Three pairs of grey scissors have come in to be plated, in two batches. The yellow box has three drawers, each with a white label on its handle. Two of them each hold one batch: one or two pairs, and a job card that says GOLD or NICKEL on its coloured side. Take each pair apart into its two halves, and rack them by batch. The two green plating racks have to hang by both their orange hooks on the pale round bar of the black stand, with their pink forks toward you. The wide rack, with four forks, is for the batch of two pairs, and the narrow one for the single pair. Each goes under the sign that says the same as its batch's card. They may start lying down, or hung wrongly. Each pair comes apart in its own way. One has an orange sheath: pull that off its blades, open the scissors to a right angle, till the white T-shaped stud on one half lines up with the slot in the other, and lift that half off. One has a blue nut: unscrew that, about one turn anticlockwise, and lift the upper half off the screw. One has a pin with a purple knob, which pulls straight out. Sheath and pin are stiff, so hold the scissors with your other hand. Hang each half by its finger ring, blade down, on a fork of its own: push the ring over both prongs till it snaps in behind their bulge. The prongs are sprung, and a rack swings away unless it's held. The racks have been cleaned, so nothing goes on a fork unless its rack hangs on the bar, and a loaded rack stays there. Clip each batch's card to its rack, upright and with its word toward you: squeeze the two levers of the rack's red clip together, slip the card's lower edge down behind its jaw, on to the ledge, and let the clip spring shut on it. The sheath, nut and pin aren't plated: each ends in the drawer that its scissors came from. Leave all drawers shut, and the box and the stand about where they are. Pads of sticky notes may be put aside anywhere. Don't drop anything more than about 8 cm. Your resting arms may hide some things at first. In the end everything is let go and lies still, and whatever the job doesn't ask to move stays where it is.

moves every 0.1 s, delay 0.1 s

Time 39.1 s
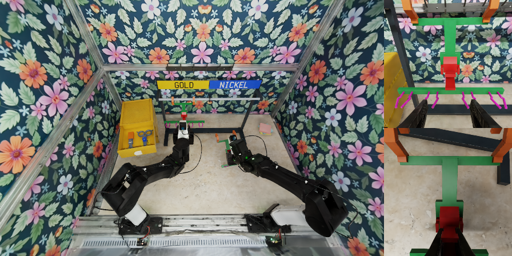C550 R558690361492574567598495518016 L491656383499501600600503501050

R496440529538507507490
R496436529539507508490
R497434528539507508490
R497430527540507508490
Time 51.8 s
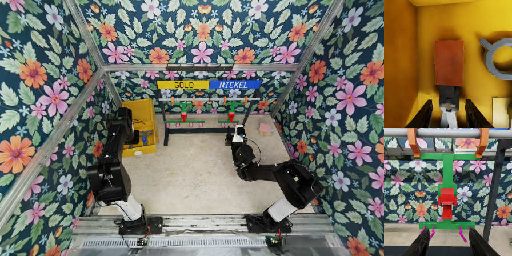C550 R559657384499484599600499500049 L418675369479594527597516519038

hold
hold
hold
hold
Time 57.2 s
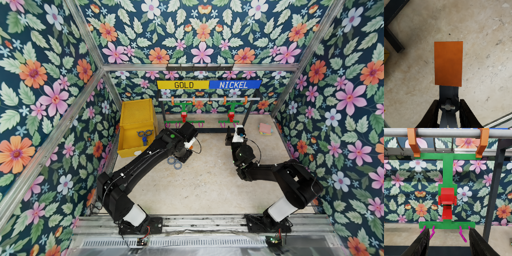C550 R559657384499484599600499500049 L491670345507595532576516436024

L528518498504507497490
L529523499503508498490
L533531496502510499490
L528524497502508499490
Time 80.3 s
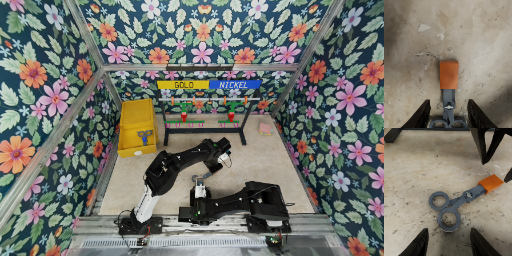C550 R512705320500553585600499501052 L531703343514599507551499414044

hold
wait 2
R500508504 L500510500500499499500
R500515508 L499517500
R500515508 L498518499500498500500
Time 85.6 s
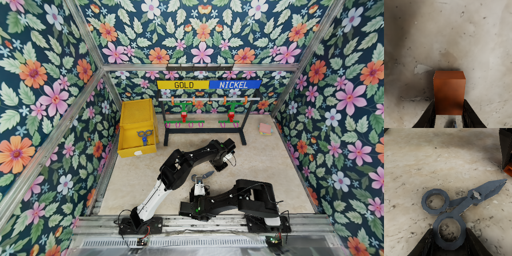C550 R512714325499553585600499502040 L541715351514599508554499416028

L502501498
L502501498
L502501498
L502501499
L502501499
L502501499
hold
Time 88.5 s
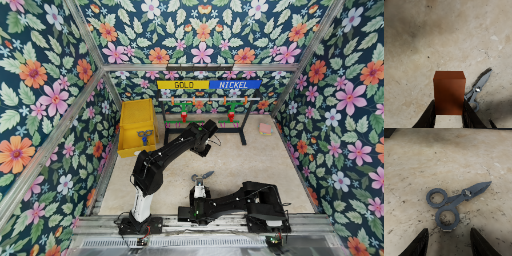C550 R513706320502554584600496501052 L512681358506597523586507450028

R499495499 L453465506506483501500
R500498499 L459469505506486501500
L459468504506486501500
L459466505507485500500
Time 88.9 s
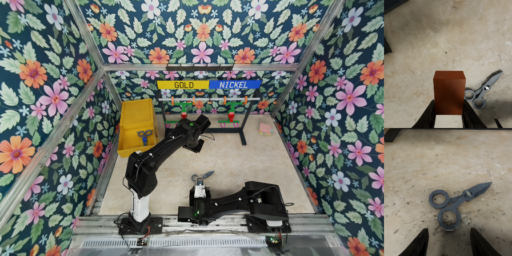C550 R512705320500554584600499501052 L503675360502597526592508461028

L453462506508483500500
L461464506508486499500
L460462506508486499500
L459463506508486499500
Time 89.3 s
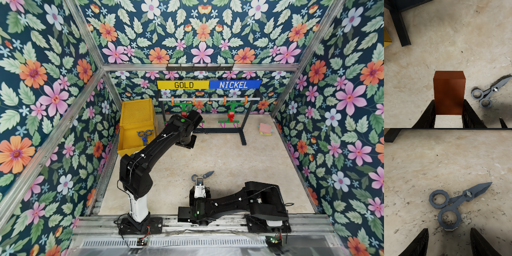C550 R512704320500554584600499501052 L492669362498596529596510474029

L452463506508484500500
L459467504508486500500
L459467503508486500500
L458467503509486500500
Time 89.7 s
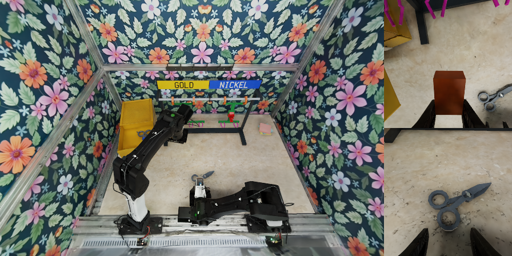C550 R512705320500554584600499501052 L482663365494595532599510487029

L451466506509484500500
L458469503509486500500
L458470503509486500500
L457472503509486500500
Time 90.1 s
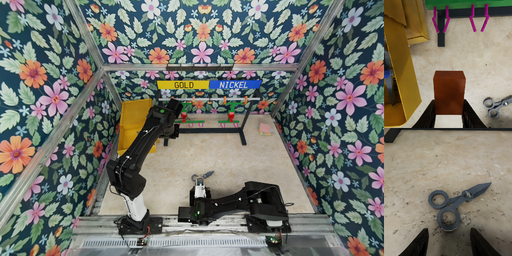C550 R512705320500554584600499501052 L471658368490593534600510501029

L450471505510484500500
L458473503509486500500
L458475503510487501500
L457476504510486500500
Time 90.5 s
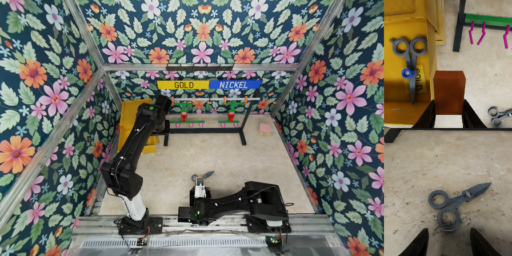C550 R512705320500554584600499501052 L460655371486592536598509515029

L450478506511484500500
L458479505511487501500
L460481505511487501500
L459484506511487501500
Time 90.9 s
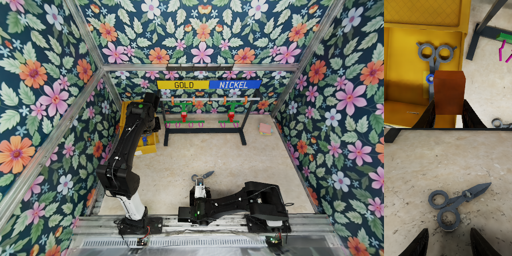C550 R512705320500554584600499501052 L448653373481591537596508528029

L452488507511485501500
L458489505510487501500
L461492506511488501500
L461493507512488501500
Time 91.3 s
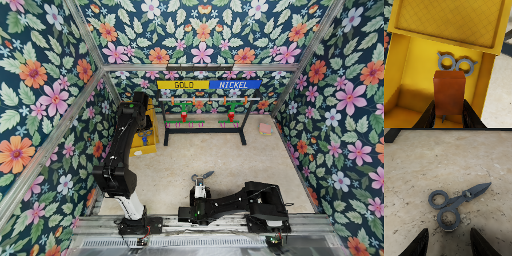C550 R512705320500554584600499501052 L436653376477589538591506540029

L454496508512486502500
L462493507511488502500
L467499508511490502500
L469508508511491502500
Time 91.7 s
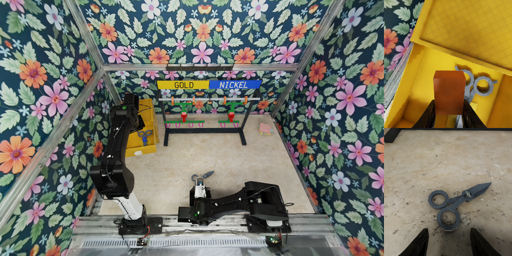C550 R512705320500554584600499501052 L425657378473588539586504550029

L466515507510490502500
L473515505510492502500
L484509506511495502500
L492506505511497502500
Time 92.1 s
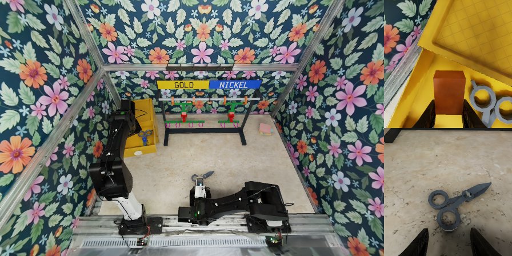C550 R512705320500554584600499501052 L418668379470588537582504556029

L493500504511498503500
L493496503511498503500
L493490503510498503500
L493489502509498502500
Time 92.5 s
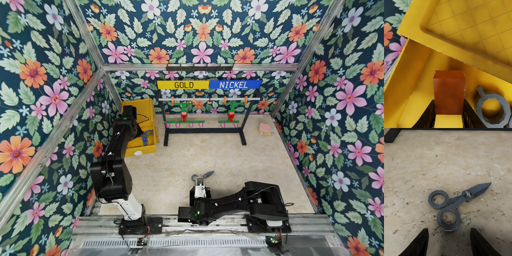C550 R512705320500554584600499501052 L418675379470587539582503557029

L493489502508498502500
L494493499507498502500
L494494498507498502500
L494495497506498502500
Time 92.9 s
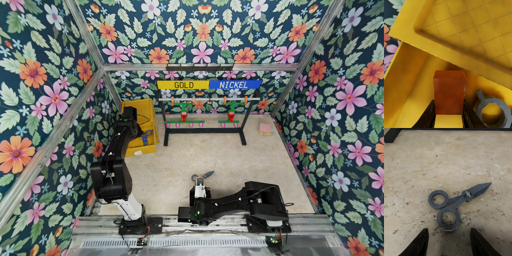C550 R512705320500554584600499501052 L418676381469586542582502557029

L494497497505498502500
L494497497504498502500
L494497495503498501500
L495497494501498501500
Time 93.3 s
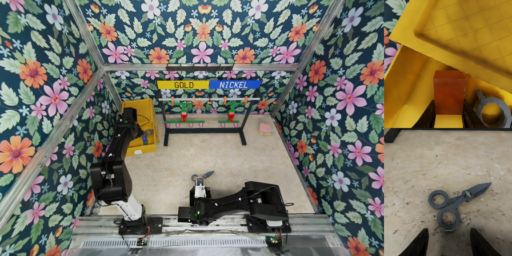C550 R512705320500554584600499501052 L418676382469584545582500557029

L495497493
L495497493
L495497493
L495497493
L495497493
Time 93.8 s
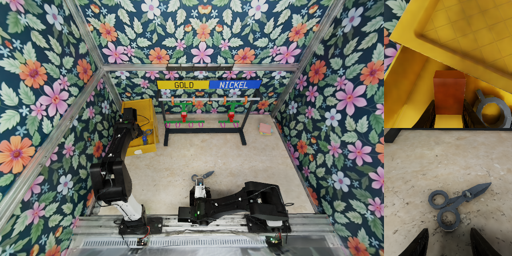C550 R512705320500554584600499501052 L417676381469584545582500557029

L495497495
L497497497
L498497499
L499497500
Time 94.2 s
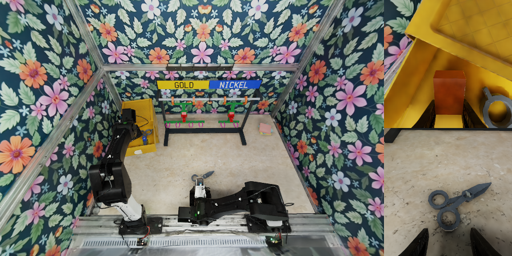C550 R512705320500554584600499501052 L416676380468584544581500558029

L500498501
L500498502
L500498502
L500498502
L500498502
L500498502
L500498502
L500498502
L500499502
L500499502
hold
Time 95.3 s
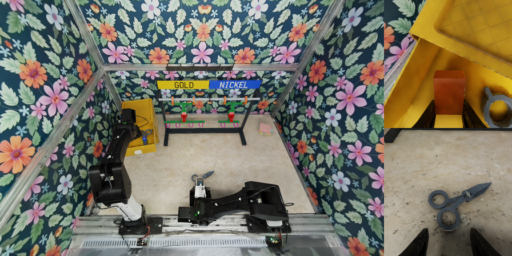C550 R512705320500554584600499501052 L416675380467584544581501558029

hold
hold
hold
R500497500497497499460 L501500500500500500514
R500495500493495497460 L501500500500500500514
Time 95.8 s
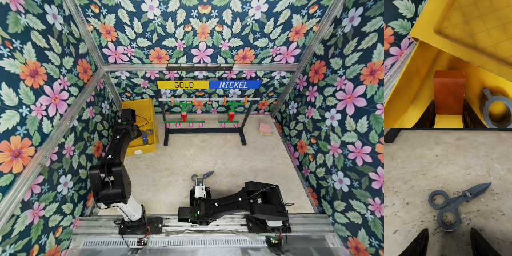C550 R512705320500554584600498501043 L416675380467583545581500558030

R499491500488490496465 L501500500500500500510
R496485500483487497486
R495484501480485496500 L501490500
R493487501478484495500 L500480500
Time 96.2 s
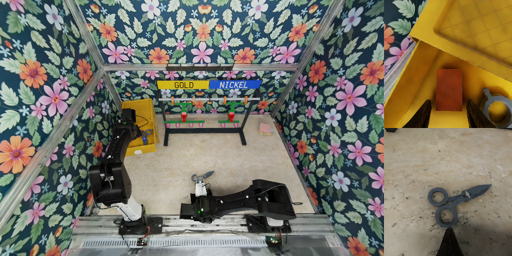C550 R513702320497561579599494509000 L416675380467583545581500558042

R492493499478483493500 L500465500
R491493498478482494500 L501456500
R489491497482485496500 L501466497
R489489498482484497500 L501477494496500499500
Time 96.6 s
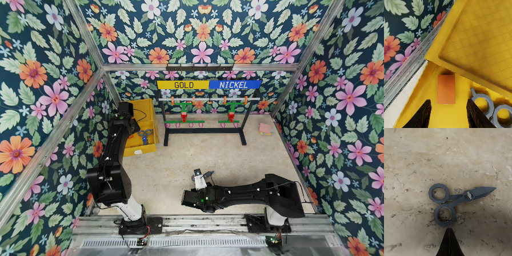C550 R514702322494575566597488523000 L416662382467580549581498558042

R488488498481484497500 L501487493493500499500
R490489498484487499500 L501495494493500499500
R490489499483486499500 L501502497493500499500
R491491499482485498500 L500512497493500499500
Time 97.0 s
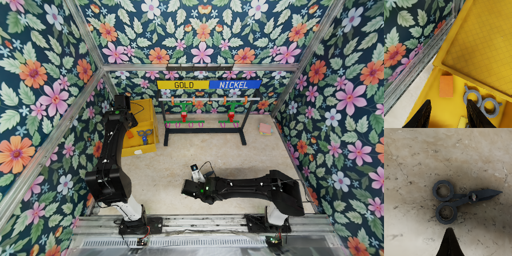C550 R513701323493585553593486535000 L416653381467580550581497558042

R490491500479483497500 L500514499493500499500
R490494502478482496500 L500512501495500499500
R492501500477481494500 L500511501495500499500
R495507497476480493500 L500508502497500500500
